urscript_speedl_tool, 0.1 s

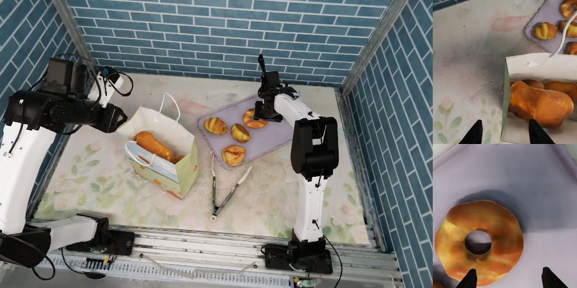R 213 822 649, 6 91 41, 99 -1 -12, 58. L -255 569 445, 27 79 55, 90 0 -44, 44. Camera 884, 2 85 53, 100 -2 0

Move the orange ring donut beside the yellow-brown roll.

speedl(in_tool([-0.006, 0.000, 0.052, 0.01, -0.02, -0.01]), a=5) # right
rq_move(101) # right
speedl(in_tool([0.000, 0.000, 0.000, 0.00, 0.00, 0.00]), a=5) # left
rq_move(133) # left
